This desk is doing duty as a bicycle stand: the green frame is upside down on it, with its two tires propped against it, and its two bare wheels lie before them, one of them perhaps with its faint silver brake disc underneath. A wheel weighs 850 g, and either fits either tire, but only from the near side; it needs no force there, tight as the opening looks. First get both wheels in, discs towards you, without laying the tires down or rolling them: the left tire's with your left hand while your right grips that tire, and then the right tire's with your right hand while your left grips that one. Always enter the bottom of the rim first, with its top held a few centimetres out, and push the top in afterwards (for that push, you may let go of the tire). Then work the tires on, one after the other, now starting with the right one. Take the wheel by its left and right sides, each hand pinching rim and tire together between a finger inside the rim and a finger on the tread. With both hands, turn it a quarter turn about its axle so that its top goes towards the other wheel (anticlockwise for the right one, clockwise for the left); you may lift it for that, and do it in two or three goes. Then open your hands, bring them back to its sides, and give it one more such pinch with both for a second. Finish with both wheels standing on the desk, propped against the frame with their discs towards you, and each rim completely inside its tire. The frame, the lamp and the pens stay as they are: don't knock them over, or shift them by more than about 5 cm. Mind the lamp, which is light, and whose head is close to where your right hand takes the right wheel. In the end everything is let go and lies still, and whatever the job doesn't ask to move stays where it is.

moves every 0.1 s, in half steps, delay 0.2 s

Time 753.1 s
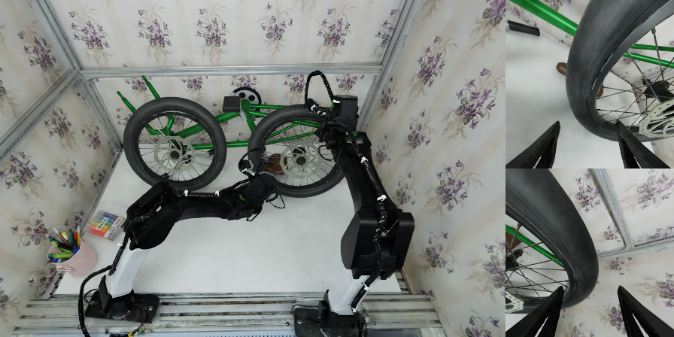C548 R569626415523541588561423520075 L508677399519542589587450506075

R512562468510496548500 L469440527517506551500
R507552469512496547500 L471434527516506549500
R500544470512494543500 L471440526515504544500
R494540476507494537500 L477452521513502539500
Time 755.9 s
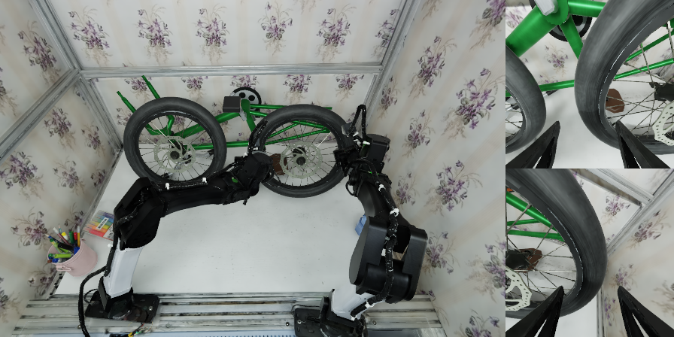C548 R581644406507536593593463507075 L500658406508534594600503491075

R499494502
R499494502 L501504498
R499494502
R499494502
R499494519504498495500 L502510507501500498500
R499496536506498489500 L503516514501498496500
R501500549506498489500 L505526527500498494500
R506514558503500493500 L504538540500498494500
R512522543 L505544544
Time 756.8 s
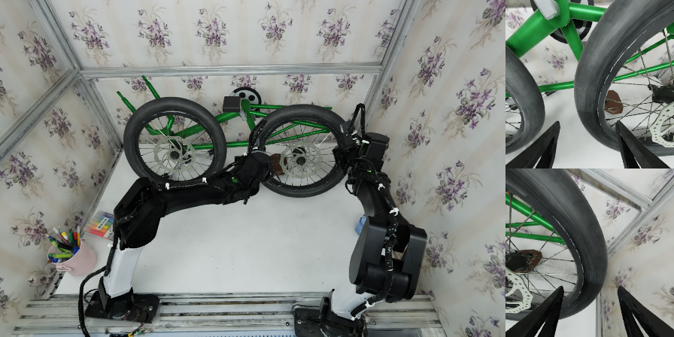C548 R579641409506533594591460508075 L501656407508532594600500491075

R514518526 L505546538
R512510513 L509534522
R512508513 L511524511
R512510513 L511522506
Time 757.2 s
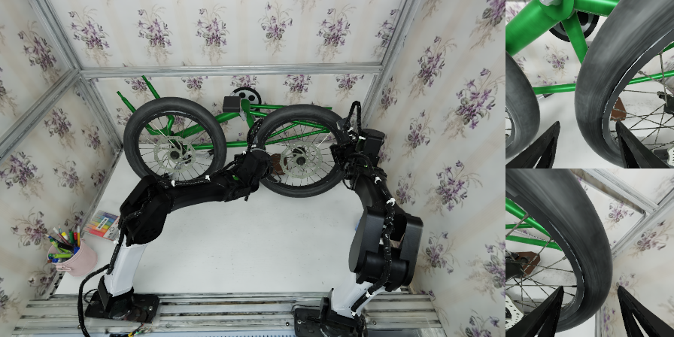C548 R579643413505534594591459510075 L500660413507531595600498494075

R512510513 L509524505
R510512514 L509528505497504503500
R507512515 L505526504
R505512521 L503520503
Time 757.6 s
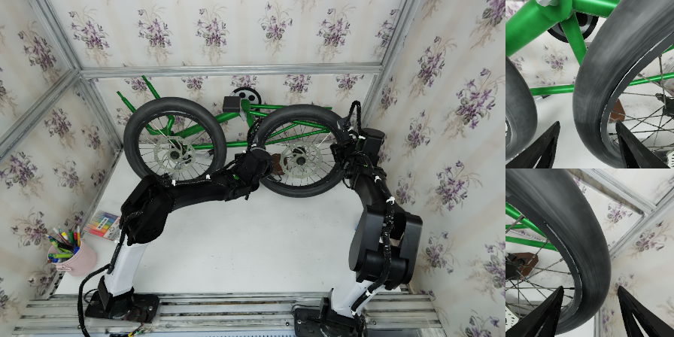C548 R580644414507533594590458508075 L501660413508531595600497493075

R504510529 L499508502
R502508524
R502508518 L498502506
R501506513 L499504508
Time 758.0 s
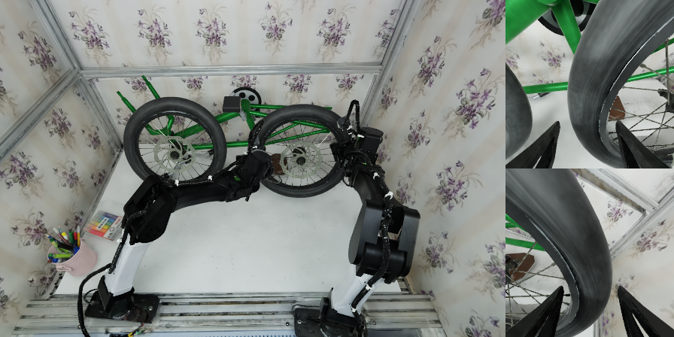C548 R581645418507533594590458508075 L502662414509532594600497492075

R501504509 L501506515
R500504506 L502506518
R499506504 L504504518
R499506504 L503502516
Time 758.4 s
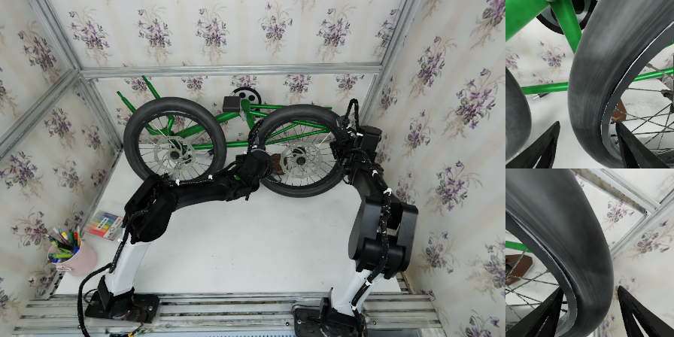C548 R581645419507533594590458508075 L501663416508533594600498492075

R499506502 L503500516
R499508502 L503500514
R499506502 L503500510
R499504502 L502500505
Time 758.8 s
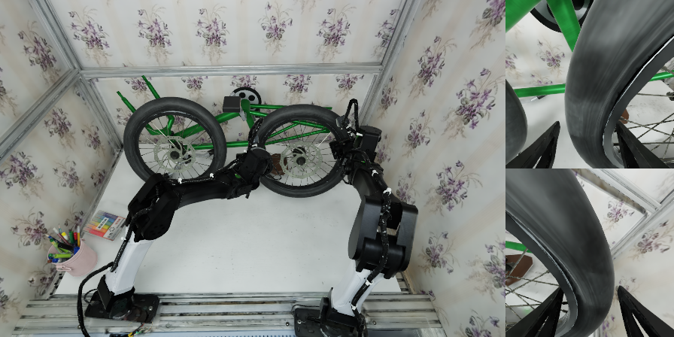C548 R581645419507533594590458508075 L501664418508533594600498492075

hold
L504498501
L502496501
hold
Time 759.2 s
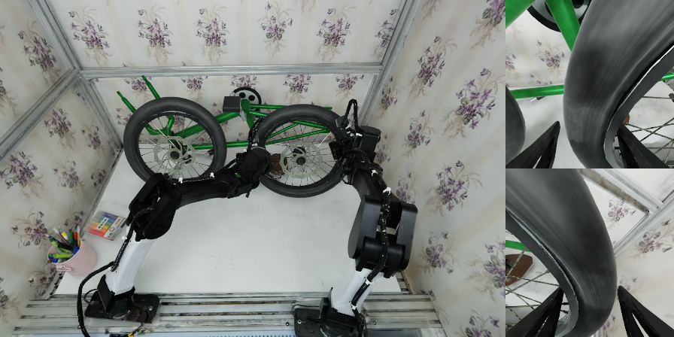C548 R581646419507533594590458508075 L502665419508533594600498492075

hold
hold
R500500500500500500460 L502498501500500500460
R500500500500500500460 L502498501500500500460
R501502498500500500460 L500500500499500502460
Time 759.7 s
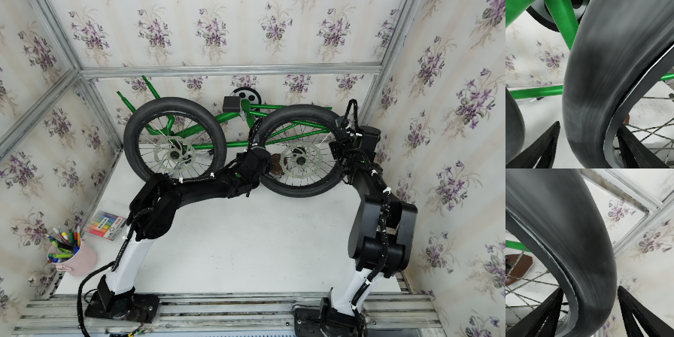C548 R581645420508533594590458507057 L502664419510533594600497491057

R499506497498500499460 L494498500500498504460
R499506497498500499460 L494498500501498503460
R499506497 L494498500501498503460
R499506497 L494498500
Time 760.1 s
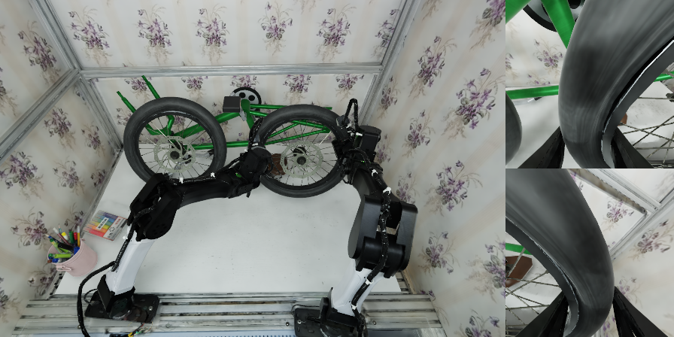C548 R581645420508533594591459507057 L503664419510533594600497491056

R499506497 L494498500
R499506497 L496498500
R499506497 L496500500
R499506497 L496500500
R499506497 L496500500
R501506498 L496498500
R501506498 L496498500
R501506498 L496500500
R499506497 L496500500
R499506497 L496500500
R501506498 L496500500
R501504498 L496500500
R501506498 L496500500
R499506497 L496500500
R499504497 L496500500
R501504498 L496500500
R501504498 L496500500
R501504498 L496500500
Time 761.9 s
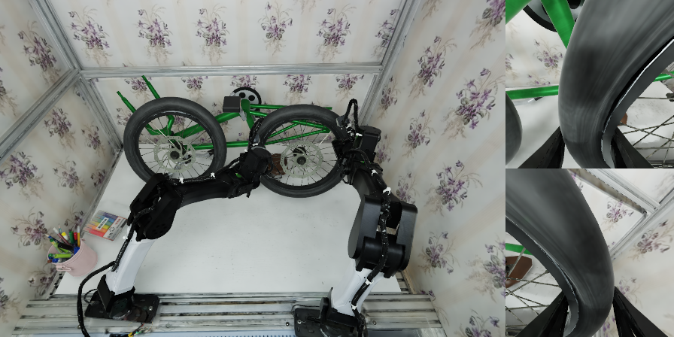C548 R581645420508532594591458507057 L503664419510532594600497491056

R499504497 L496500500
R501504498 L496500500
R501504498498500499518 L496500500499498502520
R499504497498500499518 L496500500499498502520
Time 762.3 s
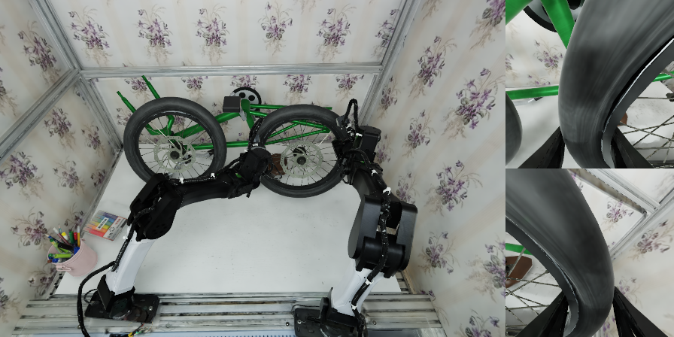C548 R581645420508532594591458507057 L503664419510532594600497491056

R501504498498500499516 L496500500499498502518
L511500498497504490500
L512500496495504490500
L511502498495504490500
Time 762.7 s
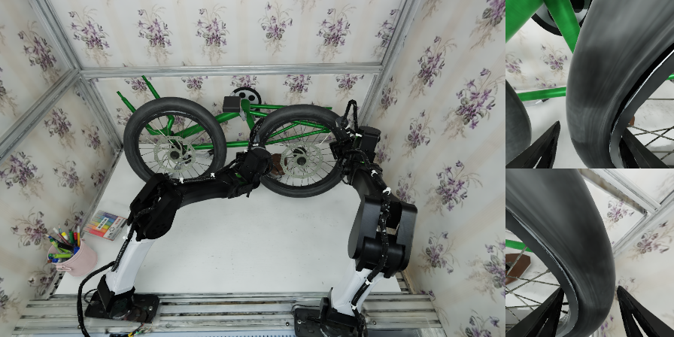C548 R581646419508533594589456507073 L500664419505531595600503493075

L511502498497504490500
R496498492 L511498489496504492500
R497494484 L510494478498506495500
R494486459 L506484455498506495500
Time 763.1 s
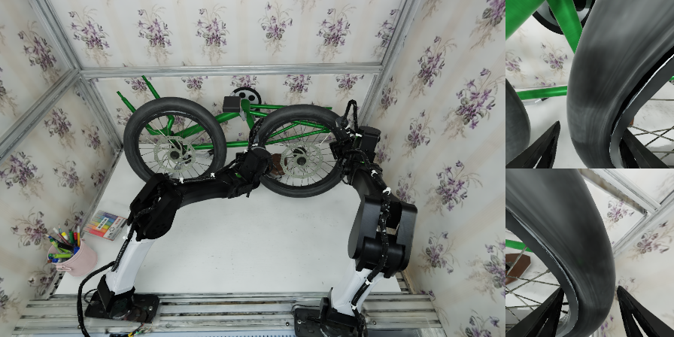C548 R581646419508533594590456507073 L500665419505532595600500494075

R493478440 L503476430499506497500
R476472433500500504500 L478466421
R460462440505498504500 L457458426503498497500
R463448463512500502500 L462460443506498496500
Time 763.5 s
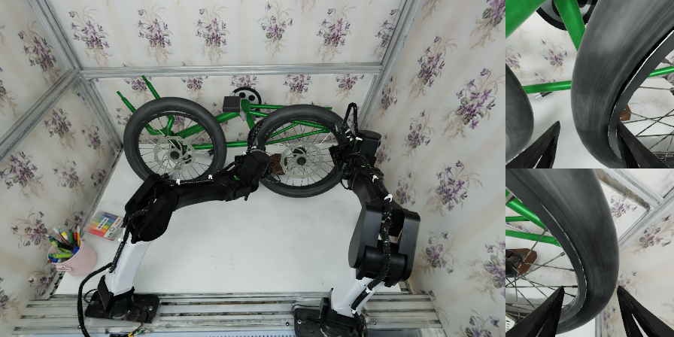C548 R579648411508539592591459510073 L499664412507534594600500493075

R448448474515500506500 L454462457507496494500
R441452482514502507500 L448468463507498494500
R431458478512502509500 L433470462506498496500
R452456486514504507500 L450468475508498495500
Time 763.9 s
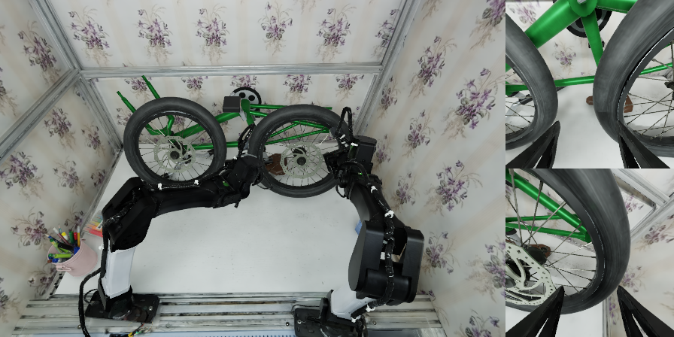C548 R570647404504540592591461513073 L490660404505533594600501495075

R454452487514506507500 L448462480509498493500
R450454485514506507500 L445464477510498495500
R432456481514504509500 L428472469507498498500
R447454487515504510500 L447470476507498498500
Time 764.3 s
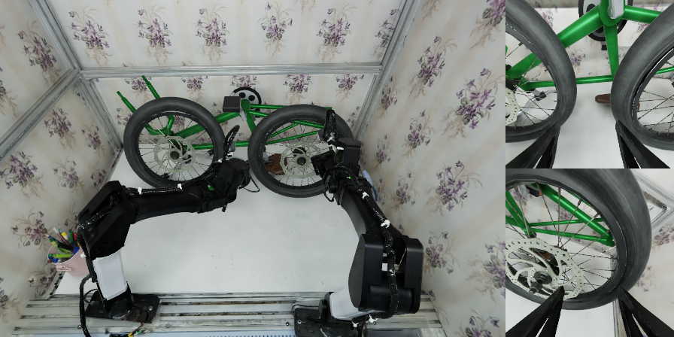C548 R559647401502541591592463514073 L479657400502532595600500498075

R454454487515508510500 L448466478510498497500
R451456488515508512500 L445472477509500499500
R437458485515508512500 L428478469506498500500
R450456490515506512500 L445476477507500498500
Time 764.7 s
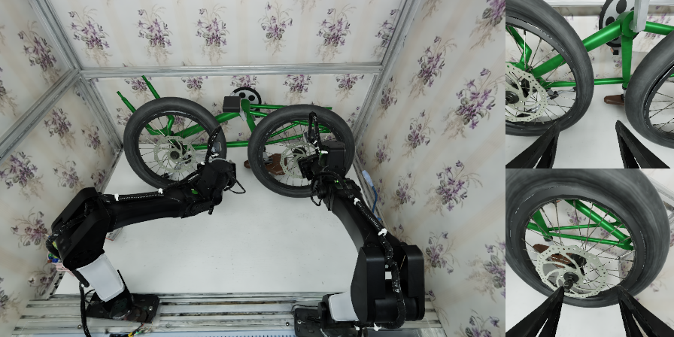C548 R548646397500542591593466516073 L468653396500529596600499501075

R453456493515508512500 L448472478507502498500
R452458497514510514500 L445478477506502500500
R439458496513510516500 L433484473504502501500
R451456501516508515500 L455484479
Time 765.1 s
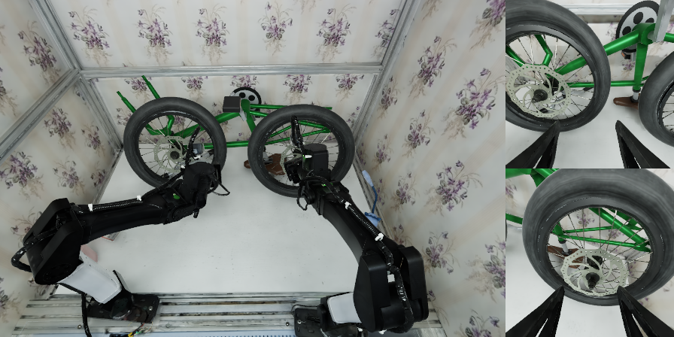C548 R537646394498543590593469517073 L456650393496527596600499505075

R454458508516510515500 L455490483503504499500
R447458516515510516500 L450500485
R435462520515510518500 L437508485499504502500
R419464527514508520500 L431506489
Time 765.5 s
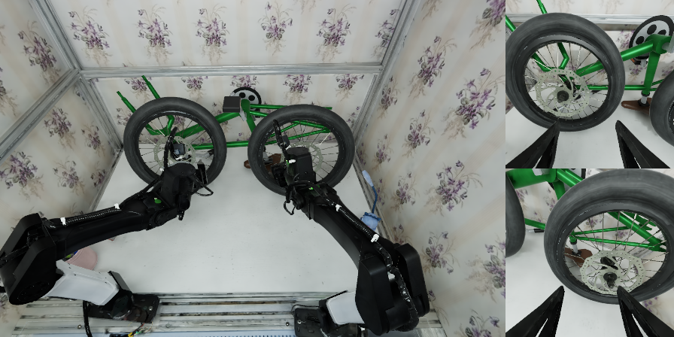C548 R526647392497544590594471517073 L445647390493525597600497508075

R422464533516510521500 L434508494501506498500
R429464535516512521500 L441514499498508499500
R429468542517512523500 L447518506499510497500
R427468547516512525500 L449520511500512496500
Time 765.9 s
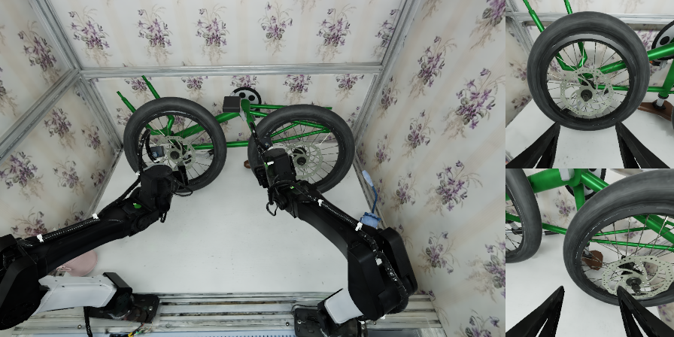C548 R512650393495546589595475519073 L428647389488525596599496514075

R425466551518512526500 L449524515500512496500
R423466557518512526500 L454524521500514494500
R424466559519512529500 L458524527501514492500
R423468563519512529500 L458526531504514491500
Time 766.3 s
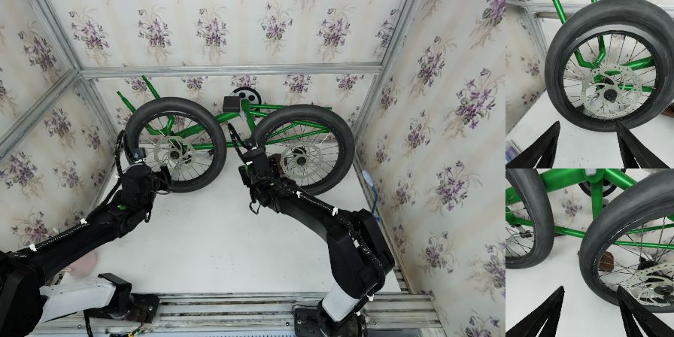C548 R500655397495547588596479517073 L415652391485528595598494517075

R447464551518510526500 L484520526503516493500
R444466552519510524500 L487526529502518494500
R441466555518510526500 L479524533503516493500
R425470564518508526500 L459532540503514493500
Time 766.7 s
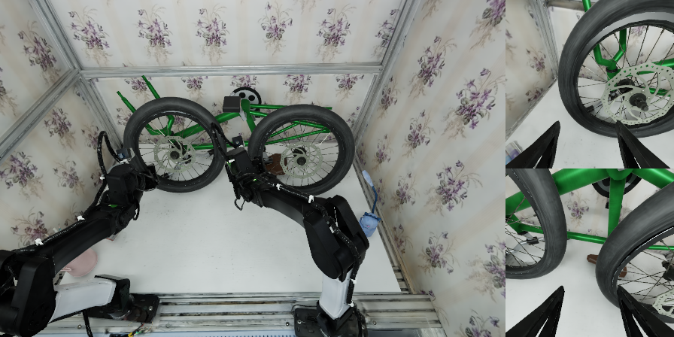C548 R491658402494547588598484515073 L405656395486531594598489518075

R438474552517506523500 L475526531502514494500
R444476547515508523500 L484520530504516495500
R451470546515508523500 L491512529506516496500
R448466547515508523500 L482512530506514496500
